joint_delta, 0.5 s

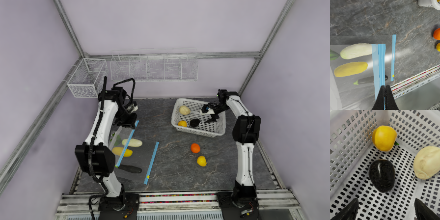R joints -2 140 127 -77 -40 -110, 479 -205 96, 3 65 -76, 94 23 23, 83. L joints -3 100 106 -93 17 11, 313 238 236, 2 -29 -96, -25 -93 27, 3. Camera -116 78 886, 64 -2 -77, -2 -100 0

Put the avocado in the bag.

R499500495489490498501 L500500500500500500497
